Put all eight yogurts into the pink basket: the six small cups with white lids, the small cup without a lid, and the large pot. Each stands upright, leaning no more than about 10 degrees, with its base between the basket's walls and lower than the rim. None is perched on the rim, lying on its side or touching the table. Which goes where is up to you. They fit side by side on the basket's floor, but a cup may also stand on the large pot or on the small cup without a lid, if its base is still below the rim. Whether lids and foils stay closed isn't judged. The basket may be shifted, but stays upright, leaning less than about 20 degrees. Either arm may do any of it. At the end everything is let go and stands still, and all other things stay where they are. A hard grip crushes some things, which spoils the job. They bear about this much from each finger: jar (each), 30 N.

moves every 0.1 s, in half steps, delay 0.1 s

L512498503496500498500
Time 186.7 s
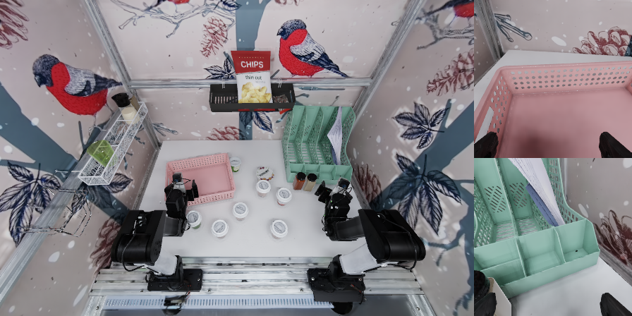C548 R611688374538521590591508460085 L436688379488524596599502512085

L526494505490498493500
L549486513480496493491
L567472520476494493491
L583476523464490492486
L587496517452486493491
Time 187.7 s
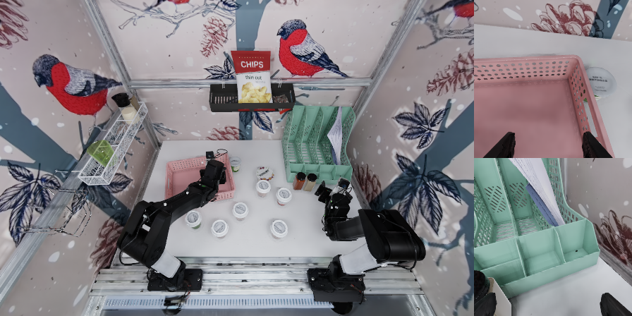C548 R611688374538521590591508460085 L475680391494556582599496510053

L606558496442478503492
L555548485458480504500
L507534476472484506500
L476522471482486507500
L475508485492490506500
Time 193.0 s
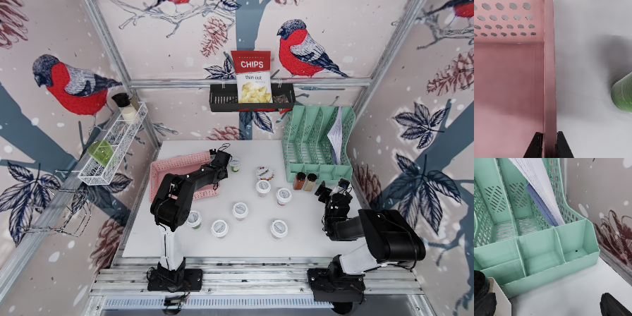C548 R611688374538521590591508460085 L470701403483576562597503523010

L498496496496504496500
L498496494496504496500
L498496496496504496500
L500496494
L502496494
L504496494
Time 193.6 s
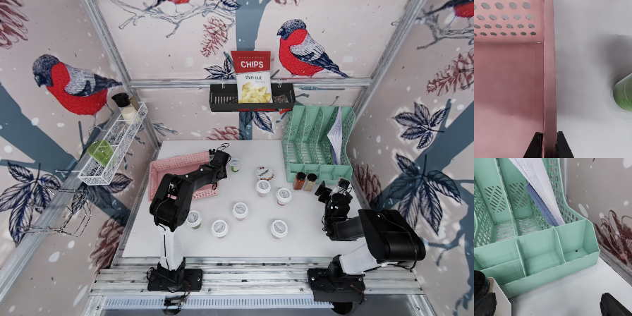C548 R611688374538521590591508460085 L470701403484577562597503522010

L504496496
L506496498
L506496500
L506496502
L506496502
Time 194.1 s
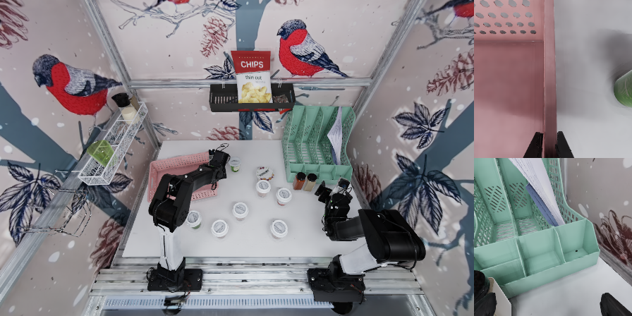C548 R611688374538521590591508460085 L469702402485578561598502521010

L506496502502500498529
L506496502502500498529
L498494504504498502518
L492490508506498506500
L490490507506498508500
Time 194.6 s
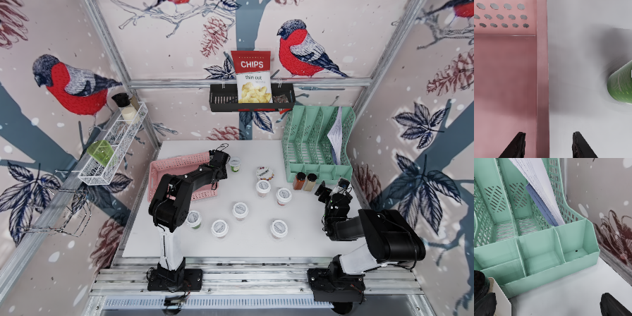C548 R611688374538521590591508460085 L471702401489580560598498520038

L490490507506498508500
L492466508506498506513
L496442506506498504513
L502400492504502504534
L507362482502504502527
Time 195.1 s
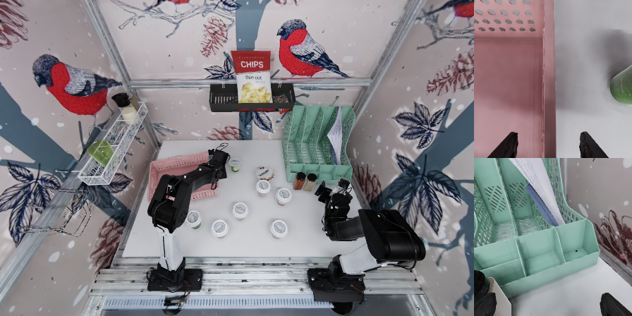C548 R611688374538521590591508460085 L470699401486579560598500522057

L531380440492524502521
L550422399478544501508
L568484364464560504505
L575528350454570507500
L577548346451574511500
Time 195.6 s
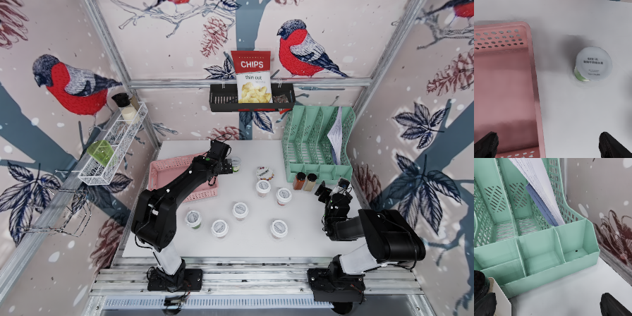C548 R611688374538521590591508460085 L478677389499580560600499504085

L577546346451576511500
L577534348455576512500
L575526350459576514500
L576536358461572516500
L574548366461570518500
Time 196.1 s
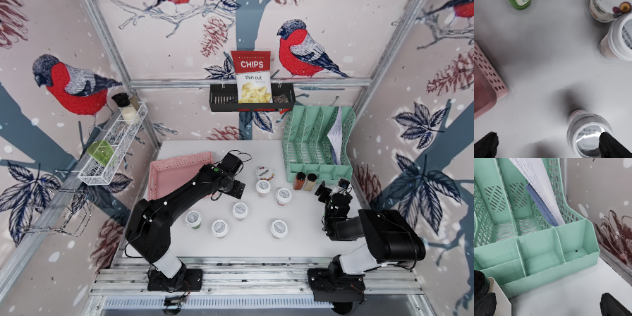C548 R611688374538521590591508460085 L494682362514592536591502459085

L547542409471548514500
L521536447477528511500
L503526478486512507500
L499522488488506505500
L498520492490504505500
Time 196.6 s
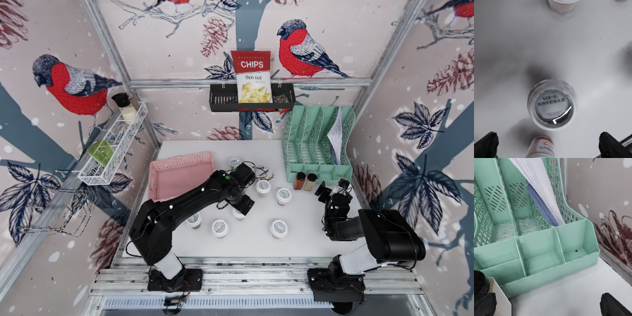C548 R611688374538521590591508460085 L501685349516596523579501438085

L498520492490504505500
L500516494492504504500
L502506496
hold
L502496502
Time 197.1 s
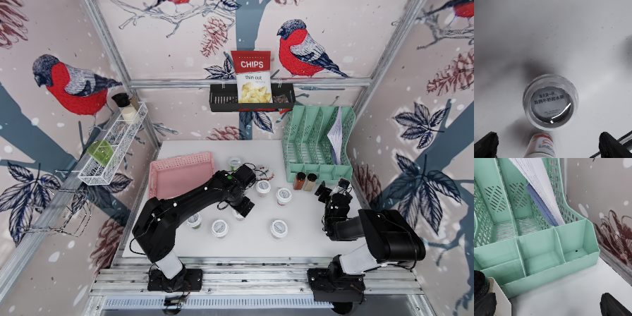C548 R611688374538521590591508460085 L501688348514597518577500437085

L502496504
L502496504
hold
hold
hold
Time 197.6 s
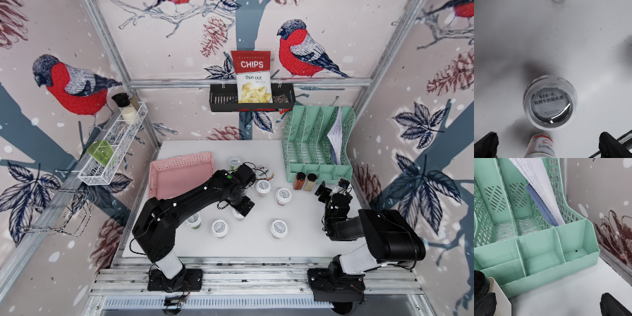C548 R611688374538521590591508460085 L501687348515597518577500437085

hold
L504520506
L505538510
L507560514
L505574512
L505572510
L507562510
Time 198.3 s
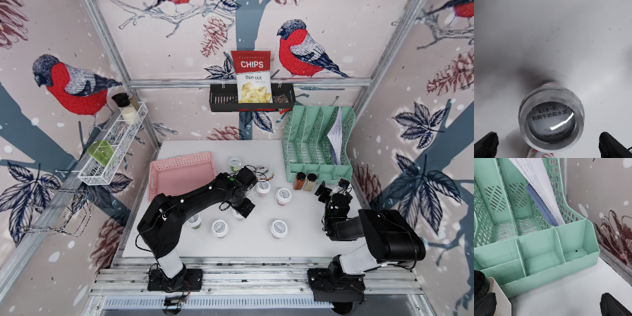C548 R611688374538521590591508460085 L502695349514598517577500437085

L507546510
L506536508
L504524504
L502516502
L498512498500500500495
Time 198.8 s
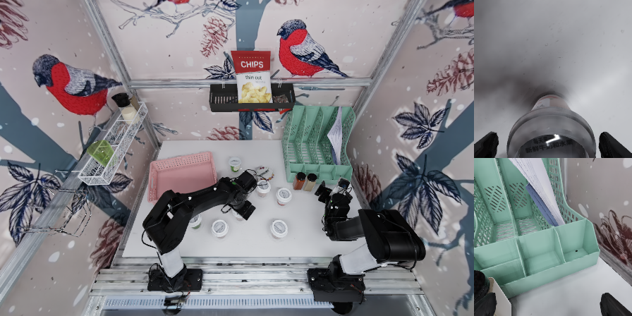C548 R611688374538521590591508460085 L504702351515597518577500437085

L496514496498500502495
L494514496498500502494
L494514496498500502494
L494510496500500500494
L496506496500500500494
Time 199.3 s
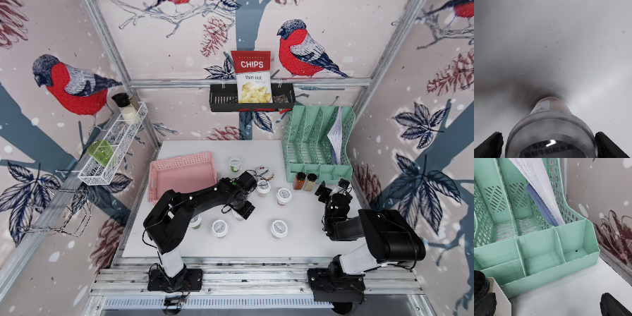C548 R611688374538521590591508460085 L504703351515597518577500437076

L498476498500500500494
L500446502500500500494
L498398504502498500494
L499356510504498498495
L477332523504488496495
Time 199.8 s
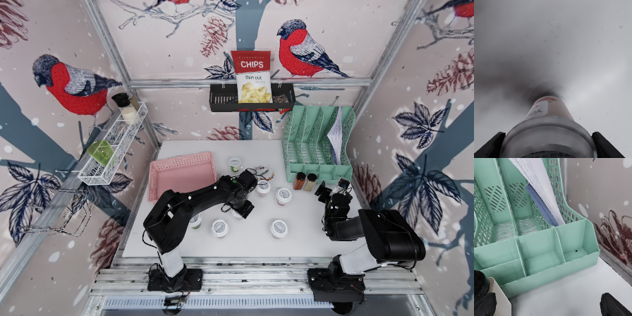C548 R611688374538521590591508460085 L504698351514598516577500437071

L448328531504478498507
L405368547500460500500
L379408557498448504500
L362454564496440504500
L364474572496436504500
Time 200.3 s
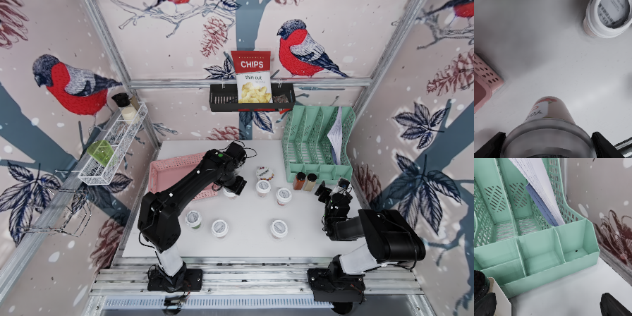C548 R611688374538521590591508460085 L491675364512597521589499454071

L373490583500436502500
L379498591500436502500
L381500593502436502500
L380496595504436502500
L422488564506454502500
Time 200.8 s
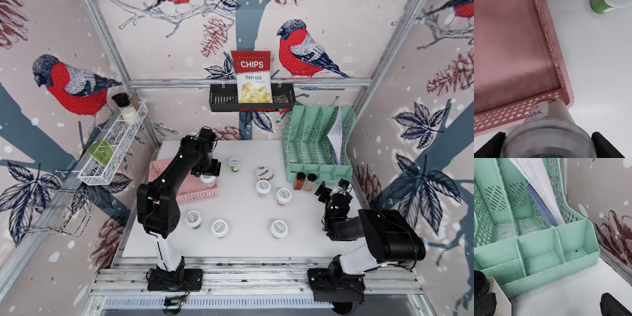C548 R611688374538521590591508460085 L464676381502598521600500495071

L462484530504474502500
L494482504504488502500
L508480498
L506482500
L504482502
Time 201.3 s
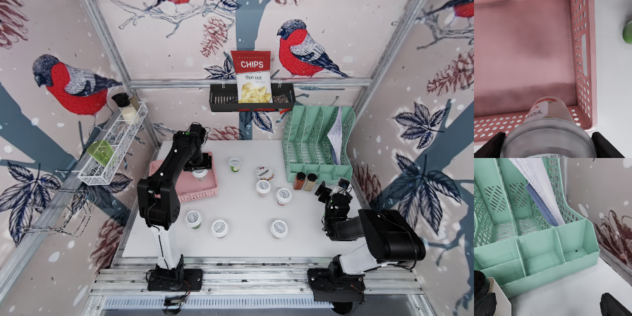C548 R611688374538521590591508460085 L456676387498598521599500510071

L504482502
L502482502
L500488502
L498492500
L498494500
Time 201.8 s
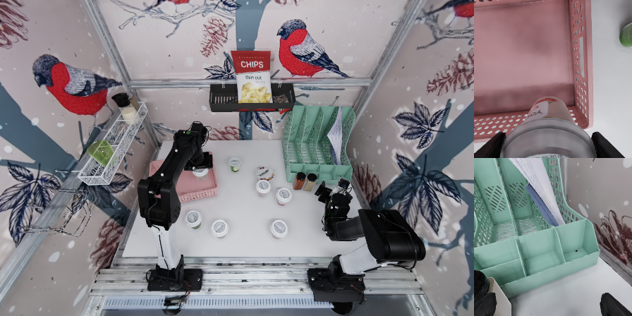C548 R611688374538521590591508460085 L457675387497597522599501511071

L498494500
L500494500
L500496500
L500496500
L500496500
L500496500
L500496500
L500496500
L500496500
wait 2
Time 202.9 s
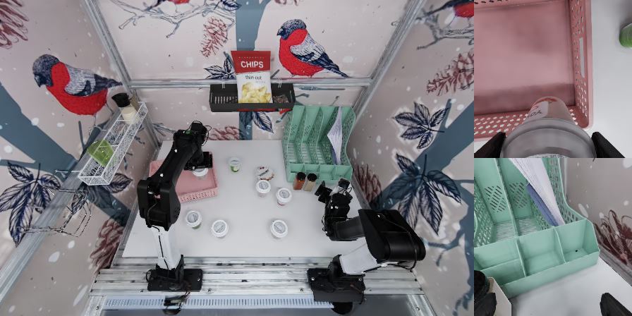C548 R611688374538521590591508460085 L457674387497597523599501512071

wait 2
L502520498
L504538494
L507570490
L509592490498502500500
L510598499
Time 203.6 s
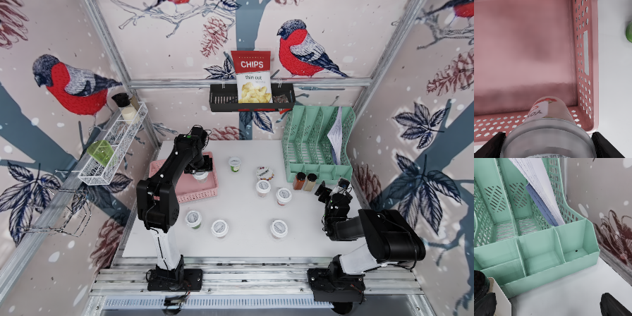C548 R611688374538521590591508460085 L456680385496598522599501511071

L510596507
L507582514508500496500
L507576516508500496500
L507564514506500498500
L505560512
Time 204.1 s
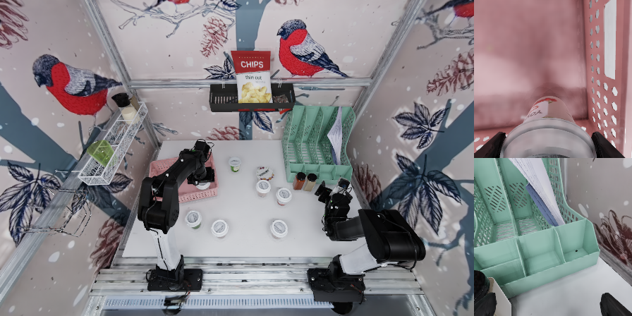C548 R611688374538521590591508460085 L457697384497598522599501510071

L506552508
L504552504
L504544500496500500515
L502542496494500500515
L502540492492500500510
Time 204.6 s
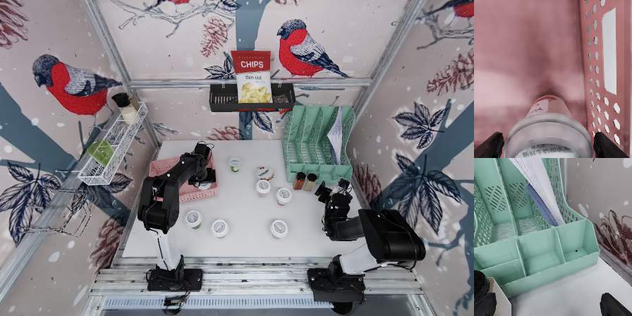C548 R611688374538521590591508460085 L457699386498596527599500510080

L501538486488500501500
L501510488488500501500
L501484488488500501500
L503432490488500501500
L503392488490500501500
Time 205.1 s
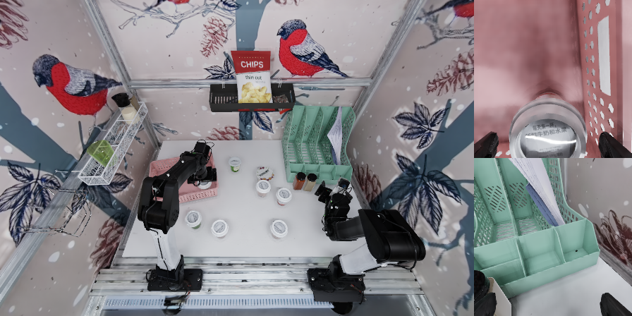C548 R611688374538521590591508460085 L458696387498596528599500510085

L542394474494510502500
L581416454498522504500
L628466439500536504500
L649498444506542504500
L655514459512542501500
